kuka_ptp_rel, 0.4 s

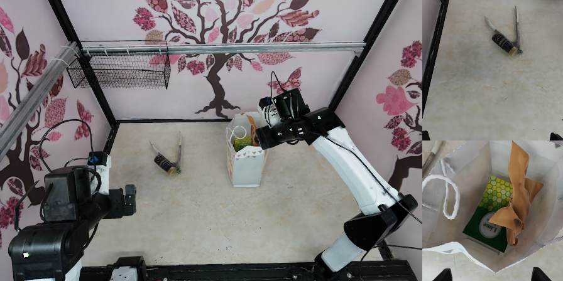R joints 27 95 109 -68 1 2, 366 -129 310, 53 25 -81, 41 -91 -1, 65. L joints 2 47 90 -87 1 2, 148 308 358, 71 1 -70, 1 -100 0, 94. Camera -129 63 884, 64 -1 -76, -2 -100 0

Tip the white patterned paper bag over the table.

R: PTP_REL {A1 -3.45, A2 0.90, A3 0.04, A4 -0.23, A5 -10.52, A6 -15.72}
R: GRIP(50.2)
